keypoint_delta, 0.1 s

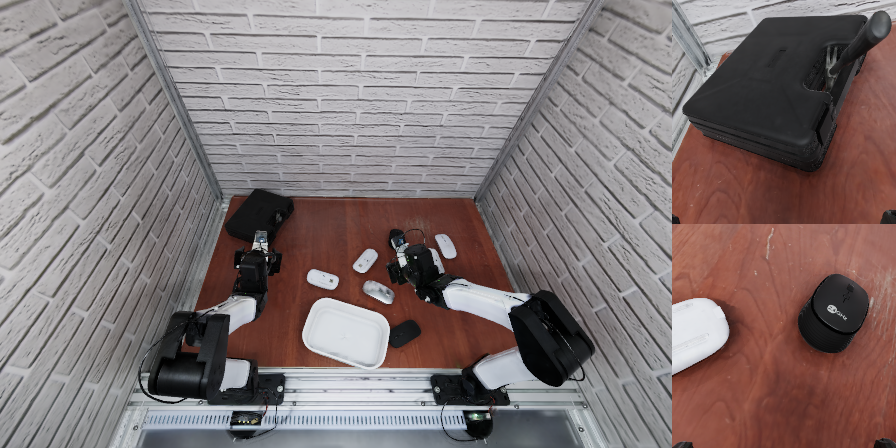R 235 783 476, -12 63 77, 91 -23 33, 80. L -240 752 490, -21 37 90, 96 27 11, 92. Camera 882, 2 78 63, 100 -2 0

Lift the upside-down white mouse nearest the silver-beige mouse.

R469492504501527458477528486
